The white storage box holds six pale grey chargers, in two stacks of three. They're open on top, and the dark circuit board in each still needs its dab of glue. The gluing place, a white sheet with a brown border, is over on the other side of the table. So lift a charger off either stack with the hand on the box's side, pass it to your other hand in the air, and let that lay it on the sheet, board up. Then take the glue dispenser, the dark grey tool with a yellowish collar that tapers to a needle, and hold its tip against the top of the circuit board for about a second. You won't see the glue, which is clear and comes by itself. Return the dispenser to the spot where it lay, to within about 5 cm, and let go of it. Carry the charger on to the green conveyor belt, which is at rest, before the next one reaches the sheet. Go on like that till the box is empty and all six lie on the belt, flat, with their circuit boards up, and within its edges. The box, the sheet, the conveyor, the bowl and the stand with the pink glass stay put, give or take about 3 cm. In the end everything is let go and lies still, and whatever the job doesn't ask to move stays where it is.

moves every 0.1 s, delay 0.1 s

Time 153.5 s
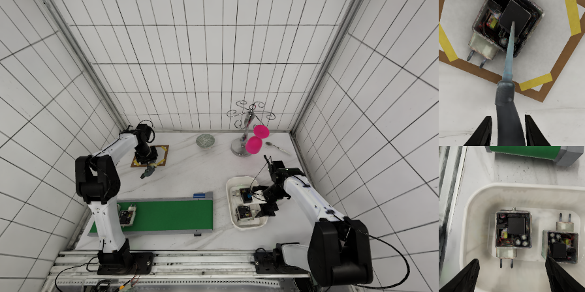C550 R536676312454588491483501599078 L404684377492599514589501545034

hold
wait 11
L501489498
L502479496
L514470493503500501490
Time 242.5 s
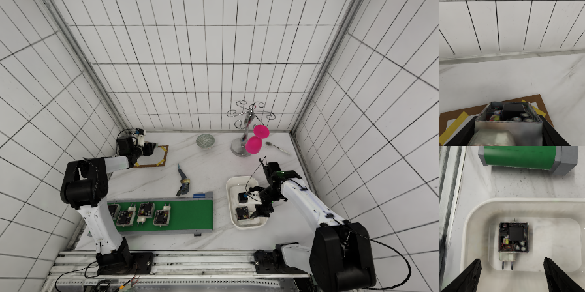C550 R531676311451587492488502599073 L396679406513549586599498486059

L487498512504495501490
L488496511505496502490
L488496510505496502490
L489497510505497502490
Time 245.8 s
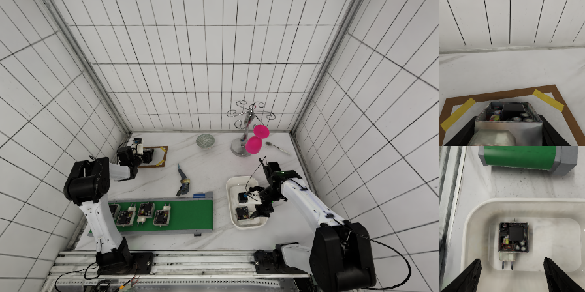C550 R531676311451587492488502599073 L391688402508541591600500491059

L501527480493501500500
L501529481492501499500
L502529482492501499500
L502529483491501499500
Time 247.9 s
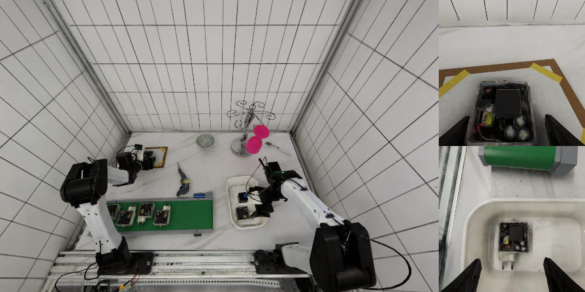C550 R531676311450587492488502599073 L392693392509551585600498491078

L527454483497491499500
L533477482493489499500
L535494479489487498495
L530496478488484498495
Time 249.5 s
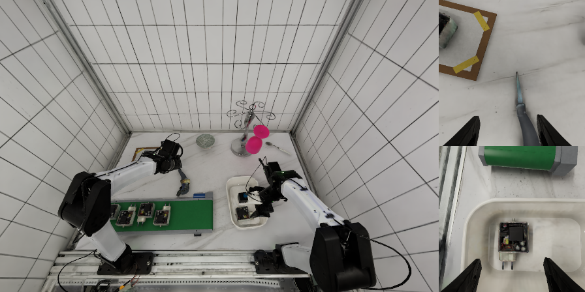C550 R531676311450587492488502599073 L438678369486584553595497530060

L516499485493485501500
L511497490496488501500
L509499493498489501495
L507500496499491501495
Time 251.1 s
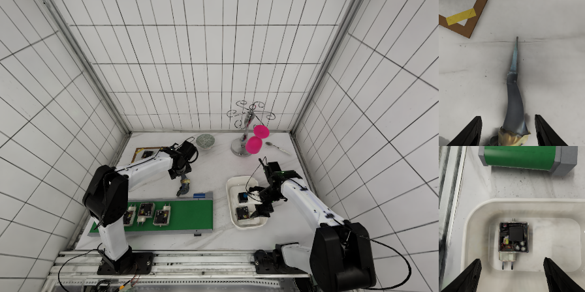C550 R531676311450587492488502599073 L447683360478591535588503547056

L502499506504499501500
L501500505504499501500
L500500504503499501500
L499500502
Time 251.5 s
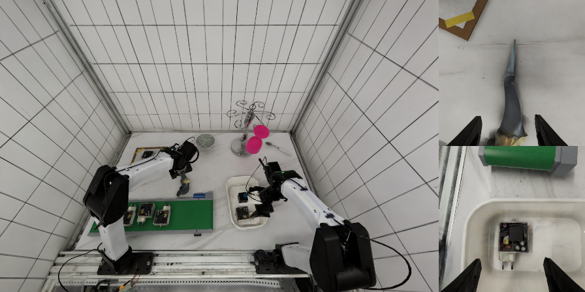C550 R531676311450587492488502599073 L447682362478590537588502548056

hold
hold
hold
hold
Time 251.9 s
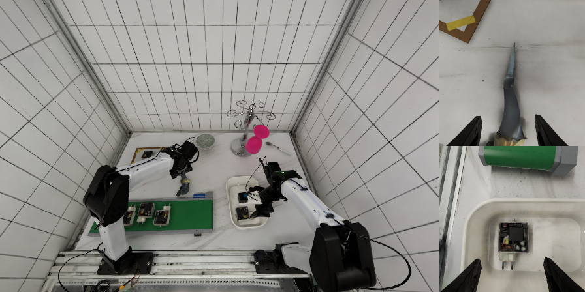C550 R531676311450587492488502599073 L447682362477590538588502548056

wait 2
L499511502499501500500
L499521505
L499531506499502500500
L500534505
L501527506
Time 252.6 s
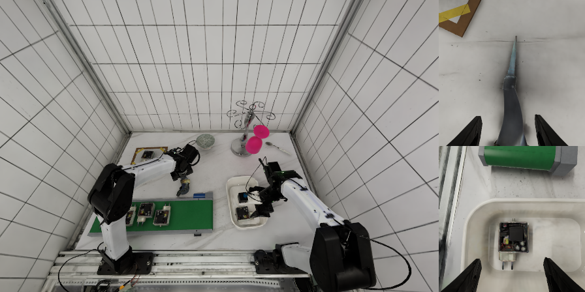C550 R531676311450587492488502599073 L447690362476590536588504548056

L502520508502502498500
L502512509503501498500
L501509507503501498500
L500505506
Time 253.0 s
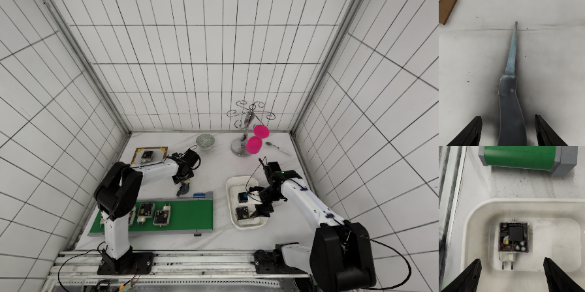C550 R531676311450587492488502599073 L447697362477590537588503547056

L499502505
L499500505
L499500503
L498500502
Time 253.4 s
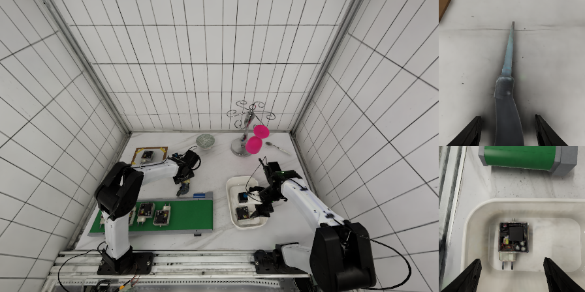C550 R531676311450587492488502599073 L448698363478590539588502547056

L498500502499501500492
L498501502499501500492
L498500501
L500500501
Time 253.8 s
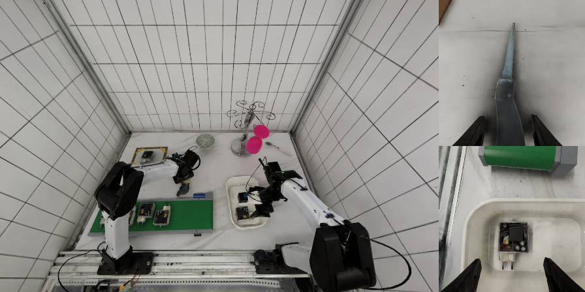C550 R531676311450587492488502599073 L447698363478590539588502547048

hold
hold
L501500500500500499494
L501500500500500499494
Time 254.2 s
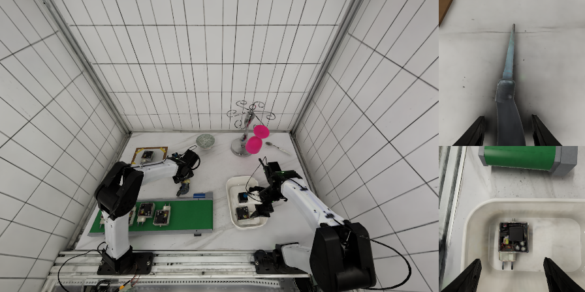C550 R531676311450587492488502599073 L447698363478590539589502546047

hold
hold
hold
hold
L500500500500500500476
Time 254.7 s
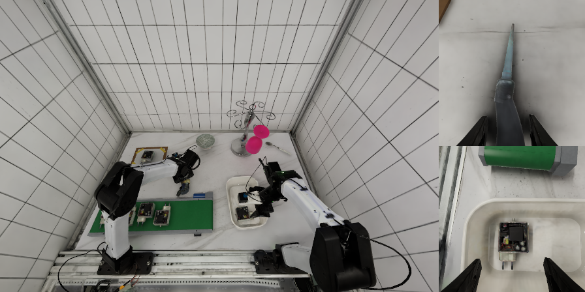C550 R531676311450587492488502599073 L447698363478590539589502546043

L500500500500500500477
L501500500500500500486
L501500500500500500486
L501500500500500500486
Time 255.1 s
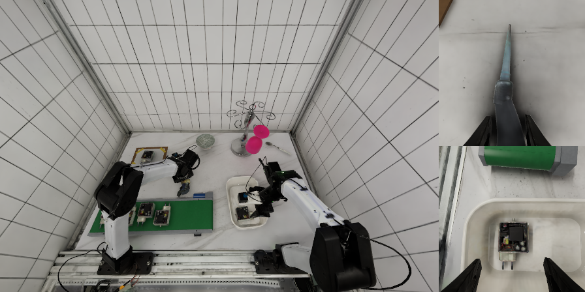C550 R531676311450587492488502599073 L447698363478590538589502546034

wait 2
L501489500
L501478500
L499457501
L497436503
L485433509501500498490
L472434513502499496490
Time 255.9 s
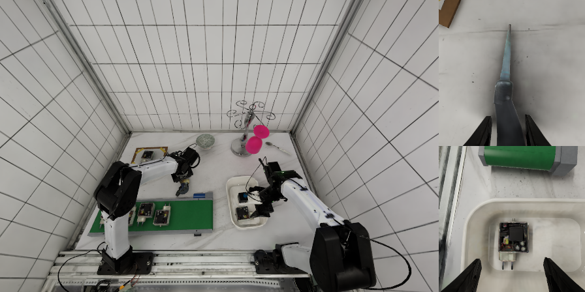C550 R531676311450587492488502599073 L446693362477591533589506546034

L462444513501499496490
L456458510498501497490
L459466510497503497490
L461468511498504496490
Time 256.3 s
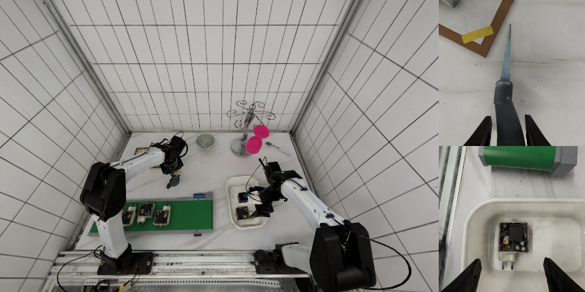C550 R531676311450587492488502599073 L434684366479593529587505549034

L476469510501504496490
L476469511502504496490
L473470512501505496490
L466469514500504495490
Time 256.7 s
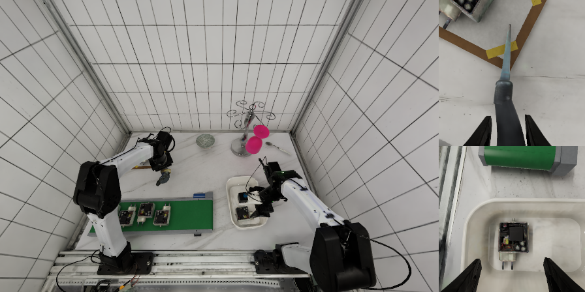C550 R531676311450587492488502599073 L423682368482596523587505549034

L472472513502503497490
L472478511500503498490
L477484508498505498490
L478485509498505497490
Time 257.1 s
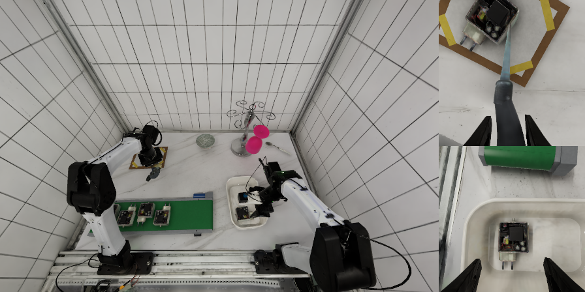C550 R531676311450587492488502599073 L412677371485597521587503550034

L478486508499503498490
L480487507
L486489505500503499490
L490490506501503499490
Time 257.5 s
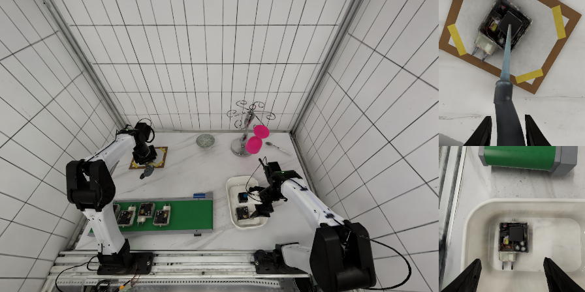C550 R531676311450587492488502599073 L405677373488598517587502549034

L490490506501503499490
L491489506502502499490
L494490506502502500490
L497492506503502500490
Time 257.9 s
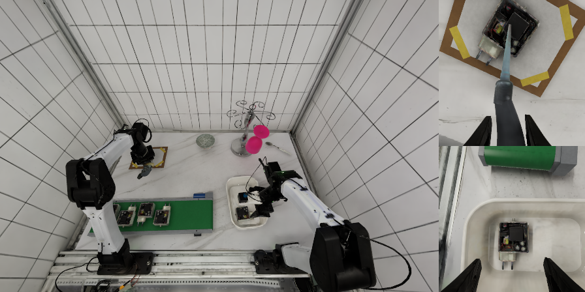C550 R531676311450587492488502599073 L402679373489598515588502548034

L499495506503502500490
L499494506504502500490
L499493505503501500490
L498493504503501500490
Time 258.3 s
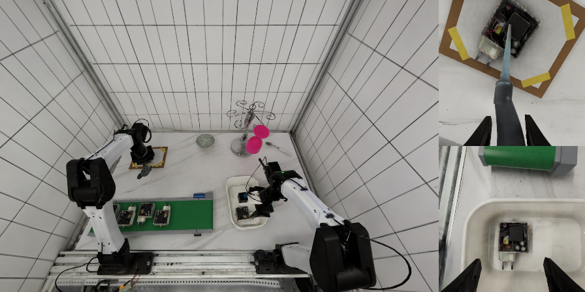C550 R531676311450587492488502599073 L402679373489598515588502547034

L498493502
L498493502
L498493502
L498493502
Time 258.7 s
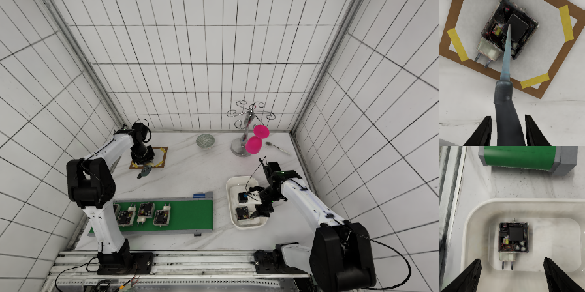C550 R531676311450587492488502599073 L402679374490598516588502547034

L499493501
L499493501
L500494501
L500494501
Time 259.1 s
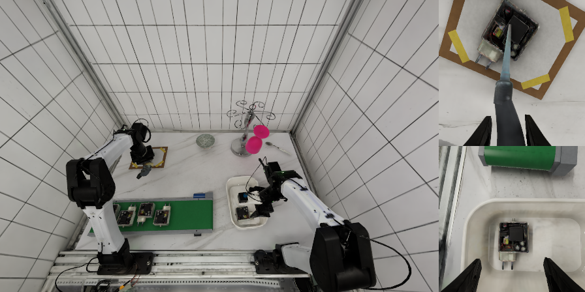C550 R531676311450587492488502599073 L402679374490598516589502546034

L500494501
L500494500
L500494500
L500495500
L500496500
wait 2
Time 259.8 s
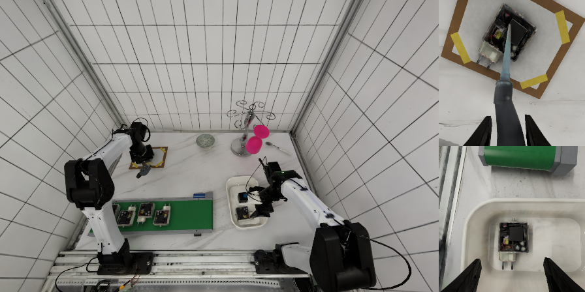C550 R531676311450587492488502599073 L402678374490598518589501546034

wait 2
L503506500
L506510500
L506509501
L505509502
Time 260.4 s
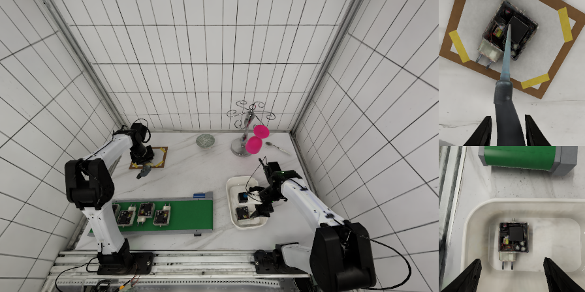C550 R531676311450587492488502599073 L402679373490598517589501546034

L504509503
L504509502
L504510501
L504510502
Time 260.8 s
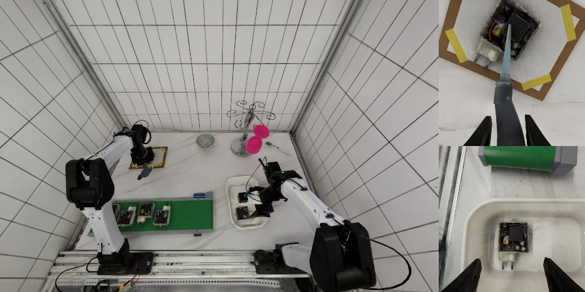C550 R531676311450587492488502599073 L402681373490598518589501546034

L504509502
L504509502
L504508502
L504508501
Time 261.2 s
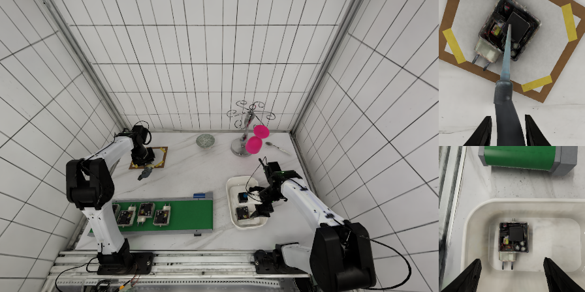C550 R531676311450587492488502599073 L402682374490598518589501546034

L504509500
L504509499
L504508499
L504507500
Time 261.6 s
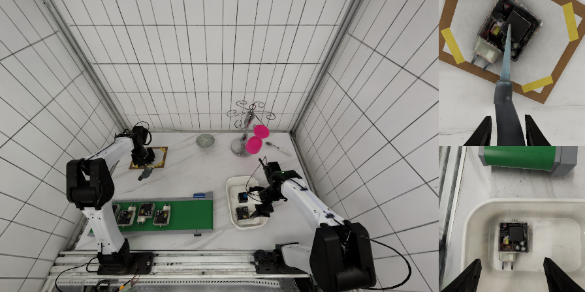C550 R531676311450587492488502599073 L402683373490598518589501546034

L504507501
L504507501
L504507500498499500490
L504507499
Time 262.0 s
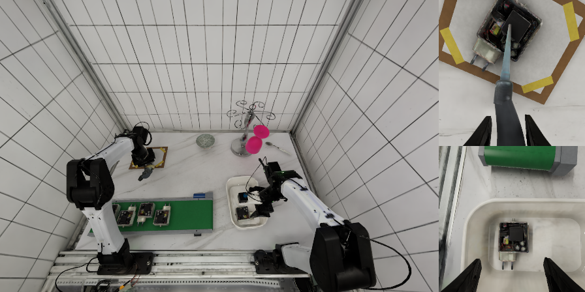C550 R531676311450587492488502599073 L402683374490598519589501546034

L505507499
L505507500
L504507500
L504507499
L502507500
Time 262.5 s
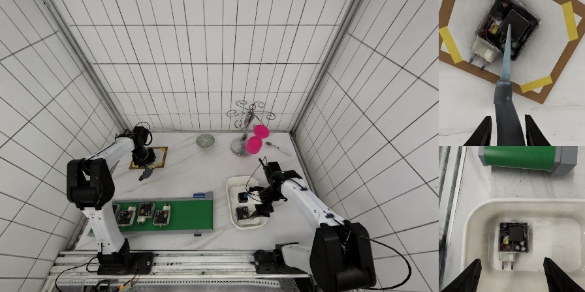C550 R531676311450587492488502599073 L403683374490598519589500547034

L501506500
L499505501
L499503501
L499503500
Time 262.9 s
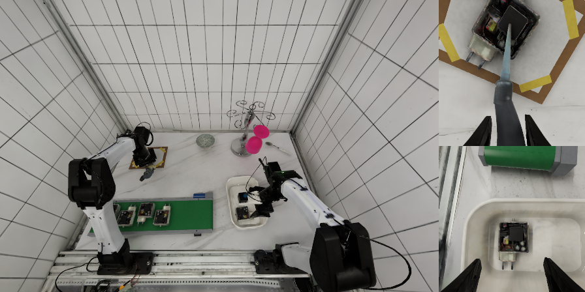C550 R531676311450587492488502599073 L403684374490598518588501547034

L499503500
L499503500
L499503500
L499503499
L500502499
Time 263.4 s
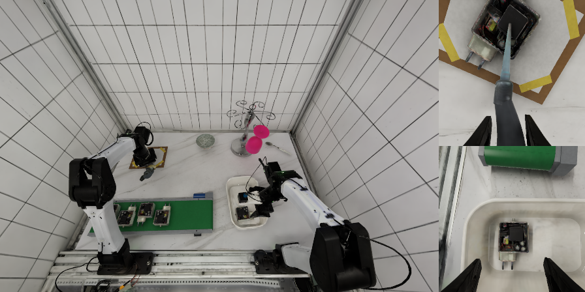C550 R531676311450587492488502599073 L403685374490598518588501547034

L500502499
L500502498
L500502499
L500502499
L500502499
L500502499
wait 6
L501491497
L502481495
L514471492502501501490
L527463489503501501490
L540466489507501502490
L546468490510500502490
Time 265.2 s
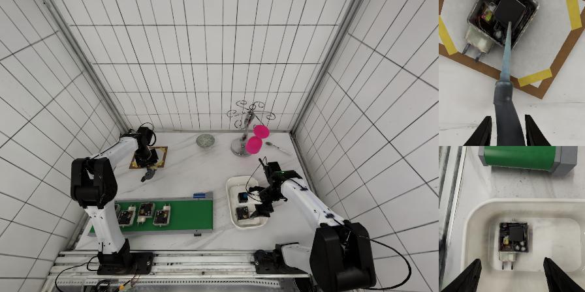C550 R531676311450587492488502599073 L407684372488598515589504546034

L543473493513499502490
L538477497514497503490
L536479501516496503490
L535479503517495503490
